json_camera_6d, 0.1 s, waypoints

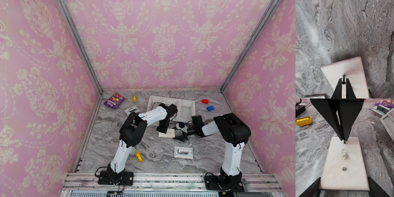R 192 251 932, -91 23 34, 6 -75 66, 70. L 104 230 917, 2 67 74, 36 -70 62, 5. Camera 897, -3 -65 -76
{"right": {"position": [0.192, 0.251, 0.932], "rotation": [-0.405, -0.626, -0.666, 0.059, -0.745, 0.664], "gripper": 0.070}, "left": {"position": [0.104, 0.230, 0.917], "rotation": [-0.933, -0.258, 0.253, 0.361, -0.697, 0.619], "gripper": 0.005}}

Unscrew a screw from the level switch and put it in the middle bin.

{"right": {"position": [0.192, 0.252, 0.931], "rotation": [-0.405, -0.623, -0.670, 0.060, -0.749, 0.660], "gripper": 0.048}, "left": {"position": [0.105, 0.227, 0.914], "rotation": [-0.932, -0.258, 0.255, 0.362, -0.703, 0.611], "gripper": 0.000}}
